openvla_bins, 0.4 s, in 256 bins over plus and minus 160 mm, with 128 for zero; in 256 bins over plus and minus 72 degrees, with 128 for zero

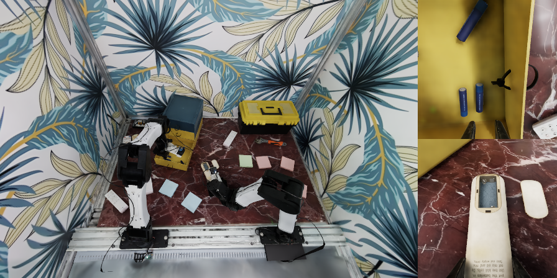R 17 224 944, -34 -25 91, 92 -29 26, 44. L -235 90 952, -1 64 77, -28 74 -62, 19. Camera 901, 5 -60 -80

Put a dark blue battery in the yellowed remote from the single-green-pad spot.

128 128 128 128 128 128 0 125 135 140 126 127 127 49
